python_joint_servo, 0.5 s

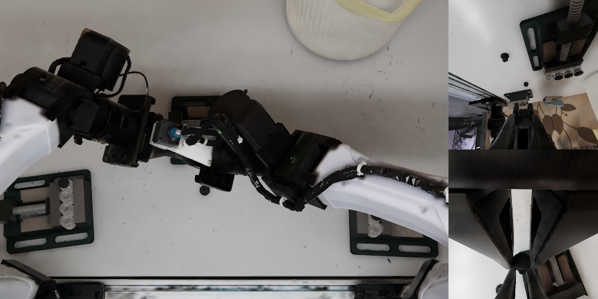R joints 55 93 53 -2 -12 -22, 227 71 127, 27 72 -64, 96 -22 15, 10. L joints -25 83 59 -49 32 -105, 230 95 142, -1 -59 -81, 96 -22 15, 17. Camera -34 3 878, 33 1 -94, 0 -100 -1
right.servo_j([0.952, 1.615, 0.932, -0.043, -0.202, -0.378])
right.gripper.move(0.010)
left.servo_j([-0.440, 1.441, 1.031, -0.863, 0.565, -1.828])
left.gripper.move(0.017)

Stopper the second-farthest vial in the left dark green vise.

right.gripper.move(0.028)
left.servo_j([-0.439, 1.438, 1.029, -0.857, 0.561, -1.825])
left.gripper.move(0.000)
